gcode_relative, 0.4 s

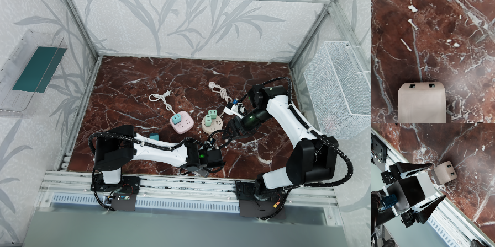R 173 -151 174, -29 61 -74, 30 -67 -68, 61. L 100 -48 44, 28 -17 -94, -50 -87 1, 68. Camera -173 9 922, 47 2 -88, 5 -100 1

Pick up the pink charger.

T1 G91 G1 X0.0 Y0.0 Z0.0 A0.0 B0.0 C0.0 S61.4
T2 G91 G1 X1.2 Y10.4 Z-13.5 A2.8 B0.3 C0.4 S67.5
